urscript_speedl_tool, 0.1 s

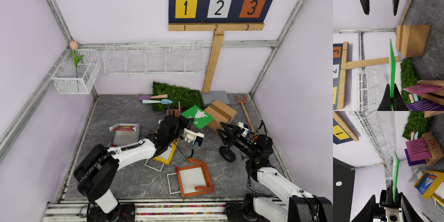R 253 647 432, -67 -2 74, -17 98 -14, 40. L 120 647 472, 70 24 67, -18 97 -16, 3. Camera 877, 0 77 63, 100 0 0

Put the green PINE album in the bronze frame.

speedl(in_tool([0.009, 0.029, -0.077, -0.55, 0.33, -0.12]), a=5) # right
rq_move(142) # right
speedl(in_tool([0.019, 0.012, -0.100, -0.17, 0.19, 0.14]), a=5) # left
rq_move(255) # left
